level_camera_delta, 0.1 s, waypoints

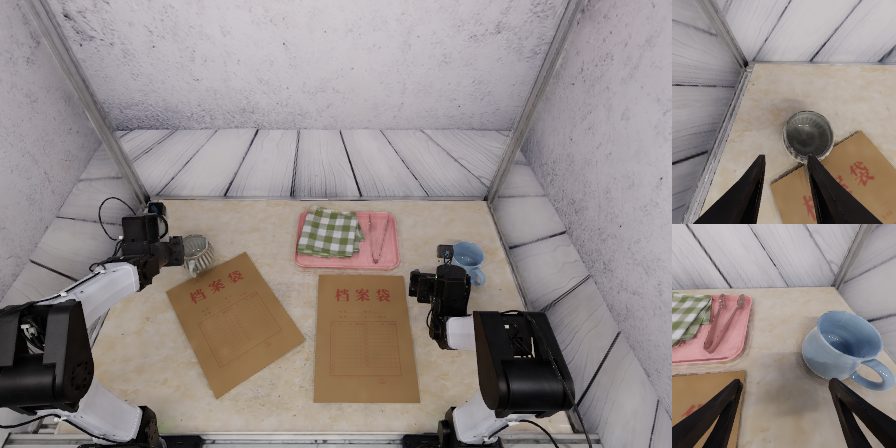R 256 793 537, 12 47 87, 99 -4 -12, 88. L -421 736 586, -16 64 75, 99 9 14, 41. Camera 880, 0 74 67, 100 0 0

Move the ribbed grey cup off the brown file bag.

L498512504472504499499
